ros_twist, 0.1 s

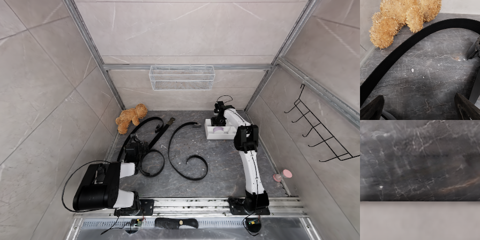R 547 -240 21, 21 -1 -98, 0 -100 1, 60. L 352 356 63, 83 23 -51, 24 -97 -5, 94. Camera -50 66 798, 65 -1 -76, -1 -100 0

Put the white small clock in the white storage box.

right_twist: {linear: {x: 0.000, y: 0.000, z: 0.000}, angular: {x: 0.00, y: 0.00, z: 0.00}}
right_gripper: {position: 0.048}
left_twist: {linear: {x: 0.000, y: 0.000, z: 0.000}, angular: {x: 0.00, y: 0.00, z: 0.00}}
left_gripper: {position: 0.094}
